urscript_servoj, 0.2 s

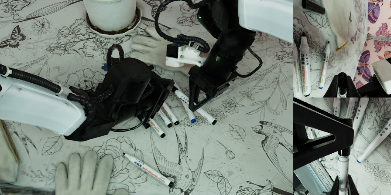R joints 27 113 84 -72 -28 -25, 248 -83 82, -38 33 -86, 66 -55 -51, 12. L joints -53 98 37 30 -10 -95, 289 -21 81, 65 -57 -51, 38 -33 86, 13. Camera -108 -5 703, 51 4 -86, 7 -100 0
servoj([0.4782, 1.9737, 1.4580, -1.2631, -0.4879, -0.4397]) # right
rq_move(221) # right
servoj([-0.9257, 1.7049, 0.6508, 0.5171, -0.1761, -1.6495]) # left
rq_move(218) # left

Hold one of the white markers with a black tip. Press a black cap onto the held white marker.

rq_move(255) # right
servoj([-0.9444, 1.7103, 0.6700, 0.4917, -0.1874, -1.6681]) # left
rq_move(255) # left
